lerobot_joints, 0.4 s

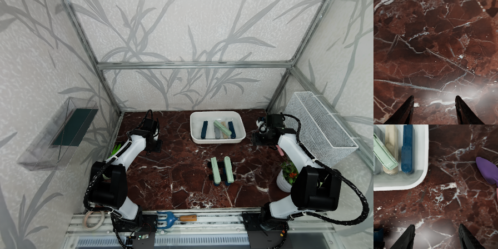R joints -6 87 68 -41 -3 -5, 372 -334 148, 48 1 -88, 1 -100 -1, 53. L joints -11 91 67 -45 -2 -2, 352 242 112, 35 -3 -94, -15 -99 -3, 53. Camera -121 61 882, 64 0 -77, -1 -100 -1
{"right_j1.pos": -5.7, "right_j2.pos": 87.4, "right_j3.pos": 67.8, "right_j4.pos": -41.5, "right_j5.pos": -2.7, "right_j6.pos": -5.0, "right_grip.pos": 56, "left_j1.pos": -10.7, "left_j2.pos": 90.5, "left_j3.pos": 66.7, "left_j4.pos": -44.7, "left_j5.pos": -1.9, "left_j6.pos": -1.7, "left_grip.pos": 56}

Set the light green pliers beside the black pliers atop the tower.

{"right_j1.pos": -5.7, "right_j2.pos": 87.4, "right_j3.pos": 67.8, "right_j4.pos": -41.5, "right_j5.pos": -2.7, "right_j6.pos": -5.0, "right_grip.pos": 57, "left_j1.pos": -9.8, "left_j2.pos": 89.2, "left_j3.pos": 66.5, "left_j4.pos": -42.8, "left_j5.pos": 0.1, "left_j6.pos": 0.1, "left_grip.pos": 57}
